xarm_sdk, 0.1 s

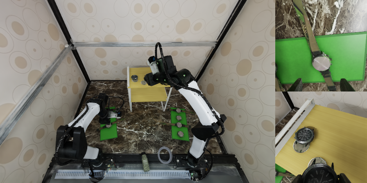R 387 -17 402, 66 45 -60, 52 -85 -7, 47. L 244 260 104, 4 -12 -99, -100 -8 -3, 50. Camera -119 53 876, 64 0 -77, 0 -100 1
right.set_servo_cartesian([386.8, -16.6, 401.8, -173.0, -52.7, 25.7])
right.set_gripper_position(426)
left.set_servo_cartesian([243.5, 260.4, 104.1, -178.2, -7.2, -85.5])
left.set_gripper_position(453)

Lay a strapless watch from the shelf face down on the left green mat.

right.set_servo_cartesian([370.6, -0.8, 403.7, -158.9, -53.9, 14.4])
right.set_gripper_position(375)
left.set_servo_cartesian([237.7, 236.5, 133.5, -178.0, -17.3, -83.9])
left.set_gripper_position(449)
